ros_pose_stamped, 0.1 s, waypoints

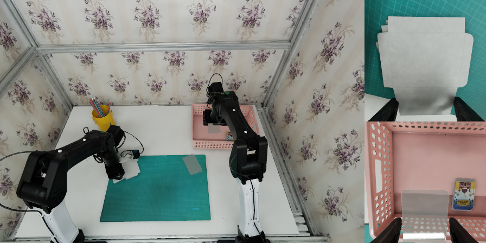R 500 -231 133, 31 -1 -95, -3 -100 0, 60. L 312 214 36, -1 0 -100, -92 -39 1, 68. Camera -115 -77 881, 64 0 -76, -1 -100 0
right_pose: {position: {x: 0.5000, y: -0.2309, z: 0.1335}, orientation: {x: 0.988, y: -0.013, z: 0.157, w: 0.002}}
right_gripper: {position: 0.0599}
left_pose: {position: {x: 0.3115, y: 0.2138, z: 0.0359}, orientation: {x: 0.835, y: -0.551, z: -0.006, w: 0.005}}
left_gripper: {position: 0.0681}

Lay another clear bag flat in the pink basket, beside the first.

right_pose: {position: {x: 0.5064, y: -0.2400, z: 0.1375}, orientation: {x: 0.988, y: -0.023, z: 0.155, w: 0.003}}
right_gripper: {position: 0.0567}
left_pose: {position: {x: 0.3112, y: 0.2138, z: 0.0356}, orientation: {x: 0.834, y: -0.552, z: -0.004, w: 0.005}}
left_gripper: {position: 0.0647}
